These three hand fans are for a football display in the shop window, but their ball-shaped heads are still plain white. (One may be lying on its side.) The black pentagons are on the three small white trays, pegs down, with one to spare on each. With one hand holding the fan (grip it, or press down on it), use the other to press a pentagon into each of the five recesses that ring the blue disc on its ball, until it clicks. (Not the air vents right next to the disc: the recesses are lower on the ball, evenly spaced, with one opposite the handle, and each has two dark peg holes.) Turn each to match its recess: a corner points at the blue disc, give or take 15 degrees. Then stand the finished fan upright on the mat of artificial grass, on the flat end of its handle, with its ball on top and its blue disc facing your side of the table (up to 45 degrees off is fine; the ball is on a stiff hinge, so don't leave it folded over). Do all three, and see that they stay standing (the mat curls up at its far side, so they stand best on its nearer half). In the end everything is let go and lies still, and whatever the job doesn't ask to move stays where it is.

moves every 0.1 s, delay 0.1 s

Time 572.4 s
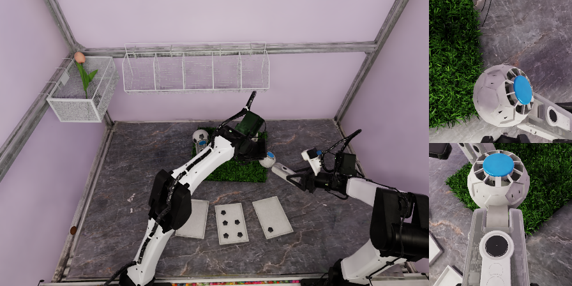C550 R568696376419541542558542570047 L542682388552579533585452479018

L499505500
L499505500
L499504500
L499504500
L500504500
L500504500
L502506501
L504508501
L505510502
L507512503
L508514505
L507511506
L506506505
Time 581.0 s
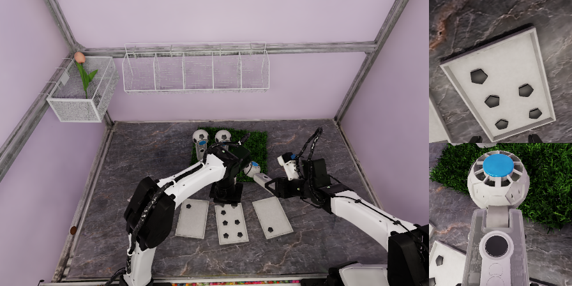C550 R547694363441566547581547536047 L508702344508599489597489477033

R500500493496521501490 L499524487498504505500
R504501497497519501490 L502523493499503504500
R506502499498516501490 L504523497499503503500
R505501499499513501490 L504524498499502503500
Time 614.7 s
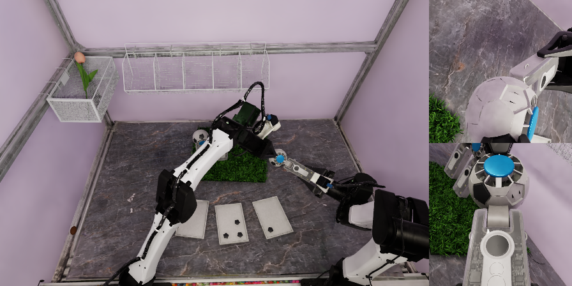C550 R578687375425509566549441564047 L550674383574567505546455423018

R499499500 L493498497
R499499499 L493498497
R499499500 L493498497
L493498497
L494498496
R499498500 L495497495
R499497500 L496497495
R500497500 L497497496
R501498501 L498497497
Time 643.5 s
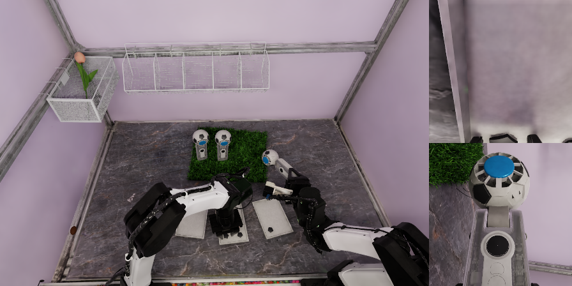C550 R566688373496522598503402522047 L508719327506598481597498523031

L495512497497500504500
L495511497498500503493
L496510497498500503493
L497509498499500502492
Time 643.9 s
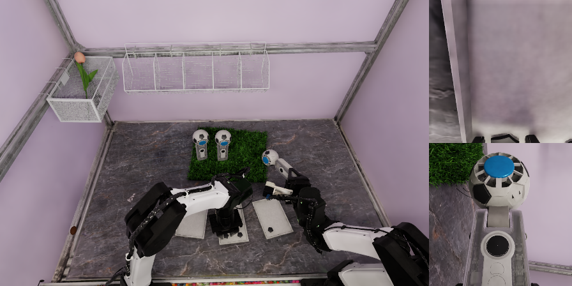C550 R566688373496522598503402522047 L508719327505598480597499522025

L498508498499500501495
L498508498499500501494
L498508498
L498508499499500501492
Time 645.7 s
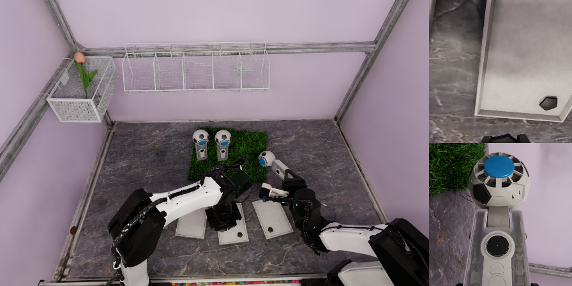C550 R563689372497521598502402521047 L507705329509599490595494531018

L507448521512488495500
L505454518511490494500
L507453520511489494500
L509454521512489494500
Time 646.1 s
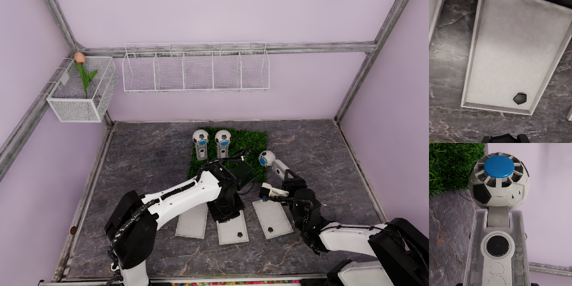C550 R563689372497521598503402521047 L509696334512599499592489538018

L516450526514488493500
L512461521511490495500
L513466521510490496500
L515471524510489497500
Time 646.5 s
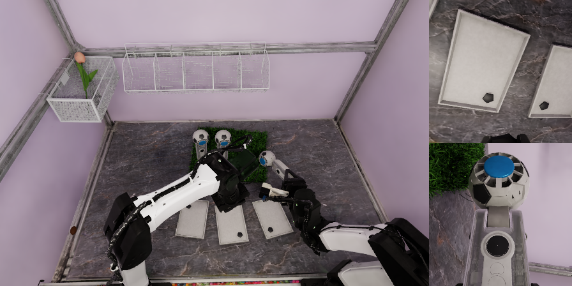C550 R563689372497521598503402521047 L514684342518598513586479546018

L520468530512488496500
L516472524510490496500
L517473525510490495500
L519475528511489495500
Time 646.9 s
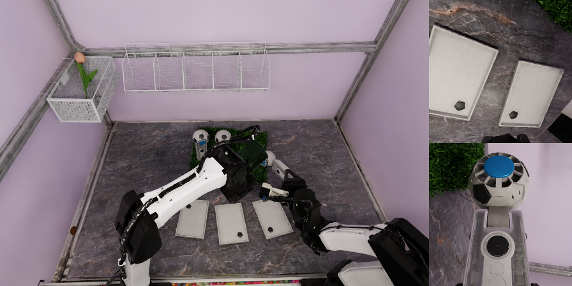C550 R563689372497521598503402521047 L520679349519596522582473551018

L525474533513488495500
L519478526511490495500
R492503497 L520481527511490495500
R485505495 L522484530512489494500
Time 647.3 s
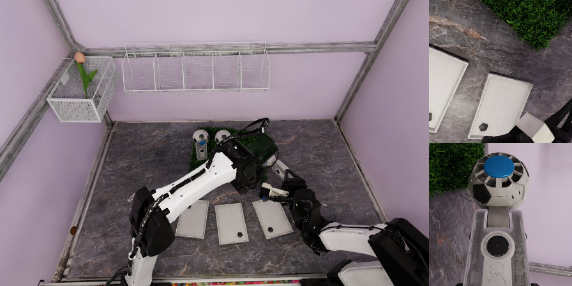C550 R563689372497521598502402521047 L527676357518593532576466556018

R479507493 L530483537514487493500
R486503495 L524485529512490494500
R495497499502503501490 L524491529513489493500
R502492502503504502490 L524496529514489493500
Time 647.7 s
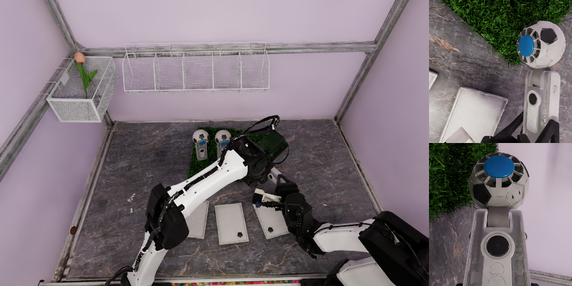C550 R557693369494524597500403524047 L534677365517590541570460559018

R502492503503503502490 L529499533516488492500
R500494503 L526496529514490492500
R499495502 L519496526512492492500
R499496502 L513492525511493492500
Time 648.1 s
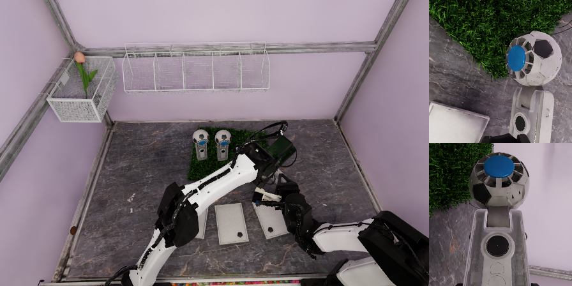C550 R557692370497522598501402522047 L540683371514586549565454561018

R499498501 L511492524510494492500
L508498522508494494500
L506502519507495496500
L505502516506496497500
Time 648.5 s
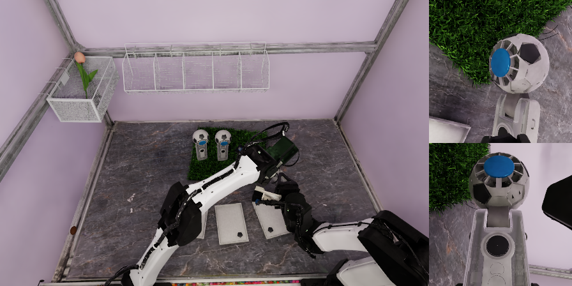C550 R557691370497521598502402521047 L544685376516582555560448560018

L504499515506496497500
L503497515505496496500
L503497515505496496500
L502498515505497497500
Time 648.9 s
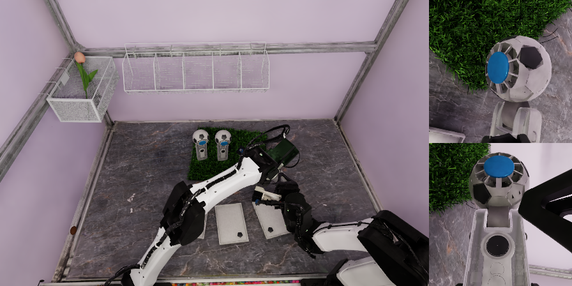C550 R557691370497521598502402521047 L545687377515581557559446560018

L501497514505497497500
L500496512504497497500
L499493511504497497500
L499491511504497497500
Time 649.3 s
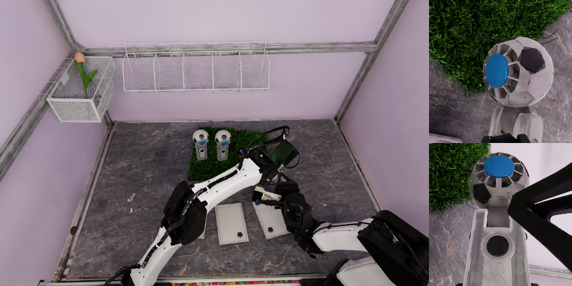C550 R557691370497521598502402521047 L545688378515580558558445560018

L499492510503498498500
L499492510503498498500
L499492508503498498500
L501492506503499498500
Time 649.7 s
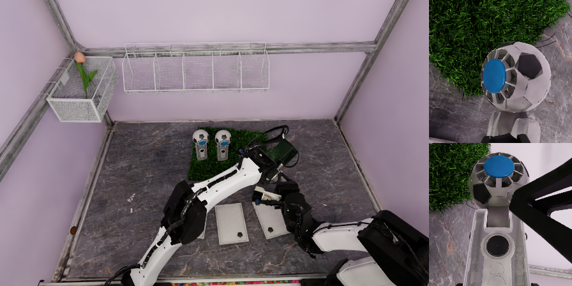C550 R557691370497521598502402521047 L545688380515579559557444560018

L502492503
L502494501
L501495501
L501495500
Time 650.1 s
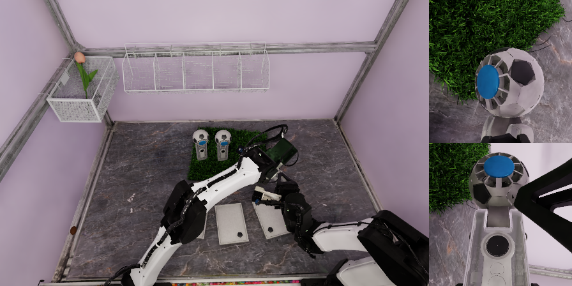C550 R557691370497521598502402521047 L545687381515578561556443560018

L501495500
L501496500
L500497499
hold
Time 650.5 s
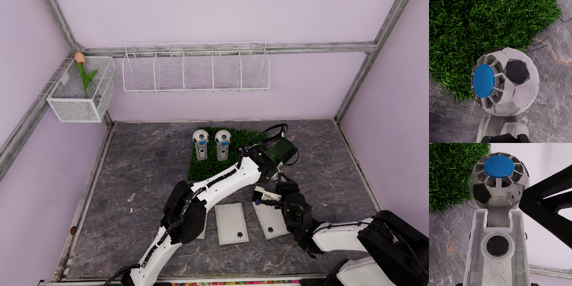C550 R557691370497521598502402521047 L545687381516578561556442559018

hold
L500501501
L501503504
L502504505
L502506507
L501510508
L500514507
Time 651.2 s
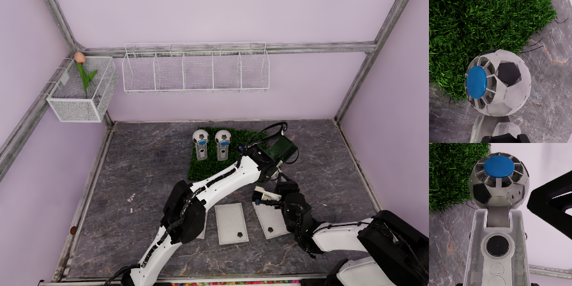C550 R557691370497521598502402521047 L545685383516577562555441559018

L501514505
L502512503
L502511501
L502510501
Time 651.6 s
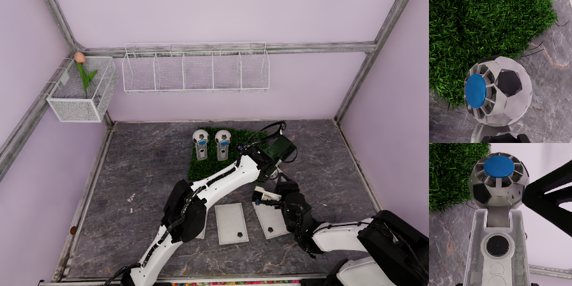C550 R557691370497521598502402521047 L545686384516577562555441559018

L502510501
L502510500
L501507500
L501503499
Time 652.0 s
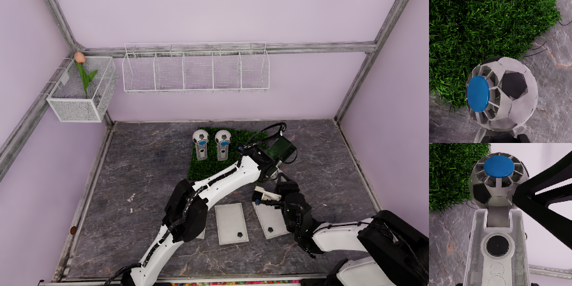C550 R557691370497521598502402521047 L545689384515577562556442559018

hold
hold
hold
hold
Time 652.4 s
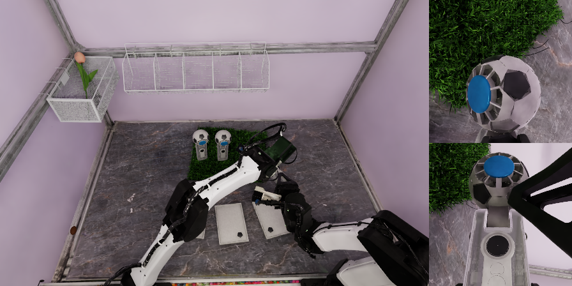C550 R557691370497521598502402521047 L546689384516578561556442559018

hold
L499500501
L499501502
L499502502
L499503503
L500504503
L500506504
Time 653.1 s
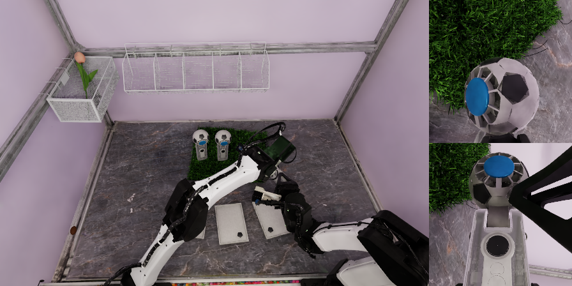C550 R557691370497521598502402521047 L545689385516577561555442559018

L499508505
L499510507
L499512510
L499513512
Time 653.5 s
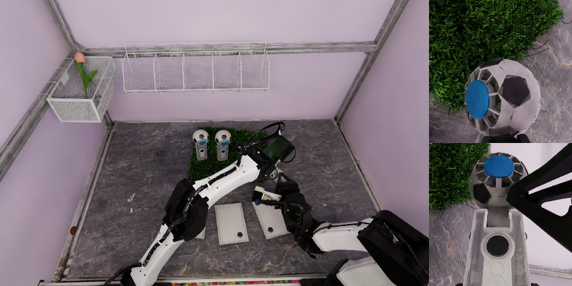C550 R557691370497521598502402521047 L545690385517578561556442559018

L499511510
L498509510
L498507508
R500497500 L498505507
